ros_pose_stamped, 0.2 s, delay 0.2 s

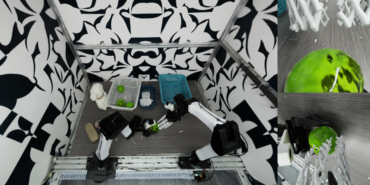R 241 -130 129, -9 57 -82, 11 -81 -57, 11. L 232 -58 23, 13 -93 -35, -99 -14 0, 67. Camera -127 63 907, 63 0 -78, -1 -100 0
right_pose: {position: {x: 0.2406, y: -0.1298, z: 0.1285}, orientation: {x: -0.951, y: -0.064, z: 0.027, w: 0.300}}
right_gripper: {position: 0.0112}
left_pose: {position: {x: 0.2320, y: -0.0578, z: 0.0231}, orientation: {x: 0.621, y: -0.539, z: 0.429, w: 0.375}}
left_gripper: {position: 0.0673}

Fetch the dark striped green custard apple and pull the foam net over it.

right_pose: {position: {x: 0.2419, y: -0.1233, z: 0.1214}, orientation: {x: -0.945, y: -0.132, z: 0.004, w: 0.301}}
right_gripper: {position: 0.0324}
left_pose: {position: {x: 0.2322, y: -0.0580, z: 0.0234}, orientation: {x: 0.620, y: -0.539, z: 0.429, w: 0.375}}
left_gripper: {position: 0.0575}
